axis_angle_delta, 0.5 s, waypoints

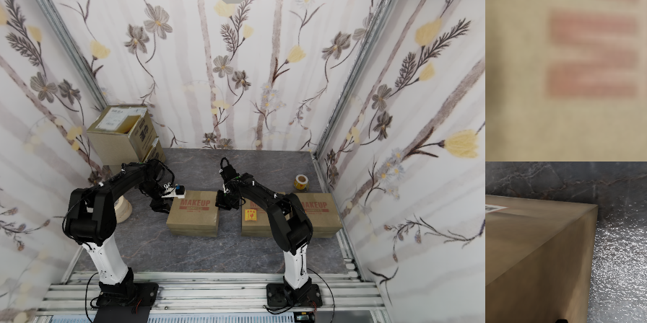R 318 -11 82, 0 46 -89, -3 -89 -46, 0. L 324 206 80, -13 -44 -89, -99 0 14, 64. Camera -111 -86 883, 67 -2 -75, 0 -100 3

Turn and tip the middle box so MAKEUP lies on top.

right position: -0.6 -1.0 1.5; rotation: 0.47 -0.42 0.78 2.6
left position: -0.6 1.4 1.0; rotation: -0.50 0.78 -0.37 2.4; gripper: 6.5
